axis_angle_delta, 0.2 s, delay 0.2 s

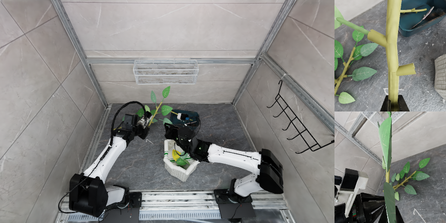R 306 57 287, 83 52 -20, 28 -69 -67, 5. L 347 176 203, 60 -40 -69, -62 -78 -8, 9. Camera -127 77 902, 65 -3 -76, -4 -100 1

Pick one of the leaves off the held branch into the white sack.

right position: -1.4 -1.4 -0.9; rotation: -0.97 -0.06 0.25 7.9; gripper: 0.0
left position: 0.0 -0.2 -1.9; rotation: 0.41 -0.49 -0.77 3.2; gripper: 0.0
